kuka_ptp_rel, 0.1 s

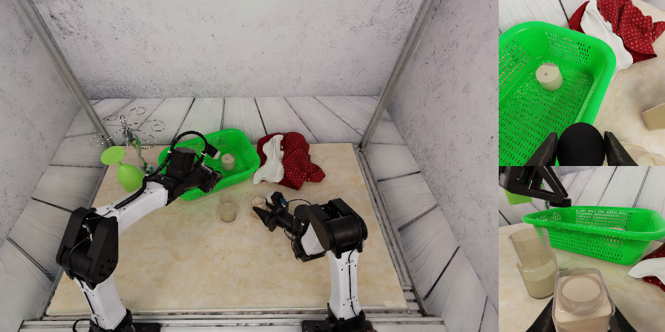R joints 16 122 33 82 -36 -2, 393 -96 73, 63 77 -10, 77 -63 -3, 43. L joints -23 107 77 -8 14 9, 472 63 156, 61 -51 -60, -64 -77 0, 42. Camera -106 -59 898, 64 0 -77, -1 -100 -1

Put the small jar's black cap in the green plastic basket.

R: PTP_REL {A1 -0.02, A2 0.57, A3 0.06, A4 0.61, A5 -0.04, A6 0.03}
R: GRIP(0.5)
L: PTP_REL {A1 0.64, A2 2.29, A3 2.18, A4 -0.17, A5 -1.08, A6 -0.71}
L: GRIP(0.0)
